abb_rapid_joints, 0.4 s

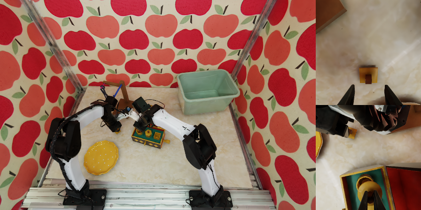R joints 44 117 98 -43 -6 -18, 350 60 126, 26 40 -88, 88 -47 4, 11. L joints -12 113 80 -52 3 33, 370 212 48, 7 -8 -99, -71 -70 0, 44. Camera -87 -64 885, 61 2 -79, 1 -100 -1
T_ROB_R: MoveAbsJ [43.8,117.4,98.5,-43.4,-6.4,-17.7], vmax, fine, tool0;
T_ROB_R: g_MoveTo 10.5;
T_ROB_L: MoveAbsJ [-12.3,112.6,79.8,-51.9,3.2,33.0], vmax, fine, tool0;
T_ROB_L: g_MoveTo 43.6;

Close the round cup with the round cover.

T_ROB_R: MoveAbsJ [44.2,117.9,98.7,-44.5,-7.3,-18.6], vmax, fine, tool0;
T_ROB_R: g_MoveTo 0.0;
T_ROB_L: g_MoveTo 44.6;
